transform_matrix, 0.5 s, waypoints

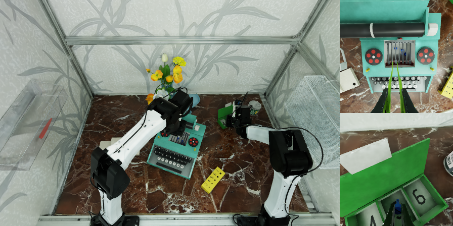R 527 -276 45, 77 -6 -64, -7 -100 0, 11. L 341 57 205, 30 -12 -95, -36 -93 0, 20. Camera -79 74 873, 61 0 -79, 0 -100 0
right matrix: 0.636 -0.072 0.768 0.527 -0.043 -0.997 -0.058 -0.276 0.770 0.004 -0.637 0.045; gripper: 0.011
left matrix: 0.882 -0.362 0.303 0.341 -0.342 -0.932 -0.118 0.057 0.325 0.000 -0.946 0.205; gripper: 0.020

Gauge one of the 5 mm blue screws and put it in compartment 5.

right matrix: 0.641 -0.063 0.765 0.522 -0.038 -0.998 -0.051 -0.272 0.767 0.004 -0.642 0.035; gripper: 0.025
left gripper: 0.019
